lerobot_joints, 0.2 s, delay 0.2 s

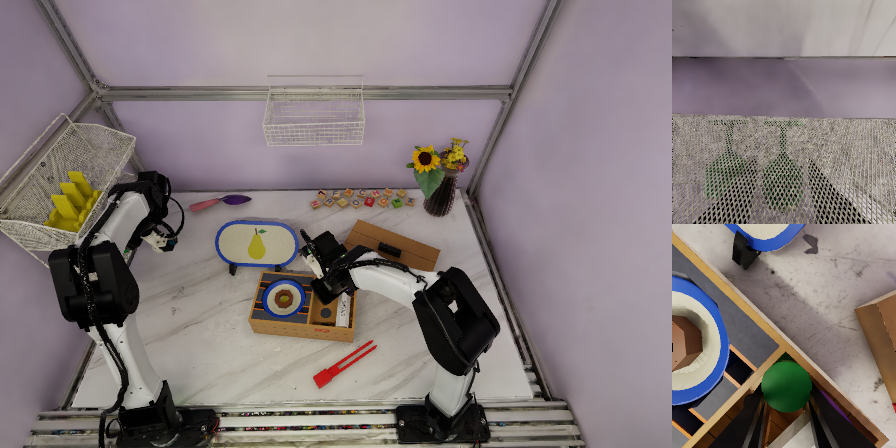R joints 39 102 68 -35 0 0, 305 -47 78, 28 23 -93, 63 -78 0, 39. L joints 8 119 103 -63 -51 106, 410 495 180, 2 79 -61, -100 2 0, 48. Camera -125 -61 881, 63 -2 -77, -2 -100 0
{"right_j1.pos": 38.8, "right_j2.pos": 101.5, "right_j3.pos": 68.0, "right_j4.pos": -34.5, "right_j5.pos": -0.2, "right_j6.pos": 0.0, "right_grip.pos": 42, "left_j1.pos": 8.4, "left_j2.pos": 118.5, "left_j3.pos": 102.8, "left_j4.pos": -62.7, "left_j5.pos": -51.3, "left_j6.pos": 105.7, "left_grip.pos": 52}

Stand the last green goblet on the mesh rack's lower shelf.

{"right_j1.pos": 38.7, "right_j2.pos": 98.2, "right_j3.pos": 65.6, "right_j4.pos": -33.5, "right_j5.pos": -0.3, "right_j6.pos": 0.0, "right_grip.pos": 37, "left_j1.pos": 4.7, "left_j2.pos": 118.5, "left_j3.pos": 105.3, "left_j4.pos": -68.3, "left_j5.pos": -57.0, "left_j6.pos": 101.4, "left_grip.pos": 51}
